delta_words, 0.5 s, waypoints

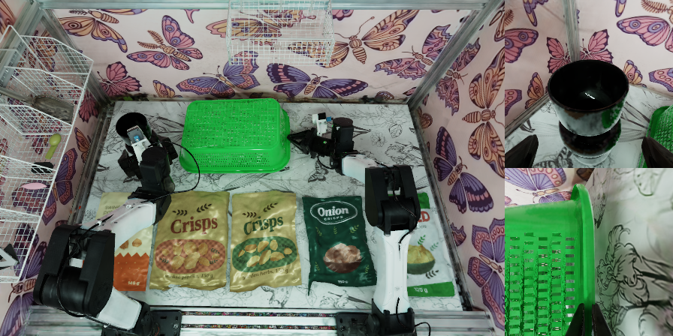R 128 860 548, -82 33 47, 36 93 -1, 8. L -318 736 444, -50 27 82, 86 2 51, 93. Camera 897, 0 89 45, 100 0 0

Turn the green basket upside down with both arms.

R left 3 down 14 near 5 tipnear 1 tipright 4 close 8 L right 1 up 3 tipaway 1 open 1
